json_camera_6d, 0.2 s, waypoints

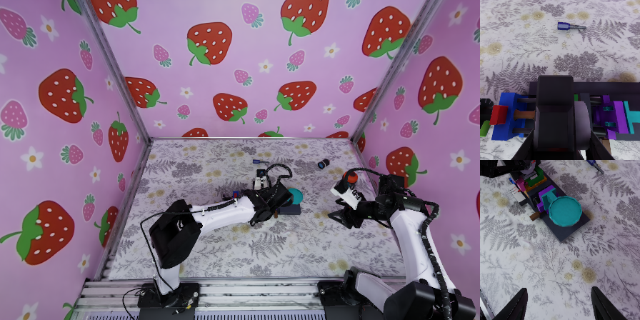R 336 172 767, -52 16 84, 63 -60 50, 63. L 74 139 861, 0 -10 99, 100 2 0, 44. Camera 883, 0 -64 -77
{"right": {"position": [0.336, 0.172, 0.767], "rotation": [-0.578, -0.788, -0.214, 0.626, -0.595, 0.504], "gripper": 0.063}, "left": {"position": [0.074, 0.139, 0.861], "rotation": [0.017, -0.995, -0.103, 1.000, 0.017, 0.003], "gripper": 0.044}}

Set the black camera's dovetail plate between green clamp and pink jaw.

{"right": {"position": [0.335, 0.173, 0.767], "rotation": [-0.577, -0.789, -0.210, 0.627, -0.593, 0.505], "gripper": 0.063}, "left": {"position": [0.072, 0.141, 0.867], "rotation": [0.019, -0.996, -0.093, 1.000, 0.019, -0.004], "gripper": 0.000}}
